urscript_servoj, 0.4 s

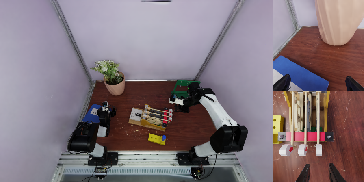R joints 4 86 80 -73 -28 -72, 289 -209 193, 13 48 -87, 97 -22 2, 30. L joints -3 87 13 58 -14 1, 358 325 95, 94 19 -28, 17 -98 -8, 86. Camera -123 67 884, 64 1 -77, 0 -100 -1
servoj([0.0650, 1.5083, 1.3976, -1.2818, -0.4943, -1.2592]) # right
rq_move(168) # right
servoj([-0.0604, 1.5133, 0.2222, 1.0089, -0.2387, 0.0197]) # left
rq_move(0) # left

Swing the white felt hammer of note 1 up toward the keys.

servoj([0.1331, 1.5299, 1.2657, -1.0925, -0.4759, -1.1639]) # right
rq_move(171) # right
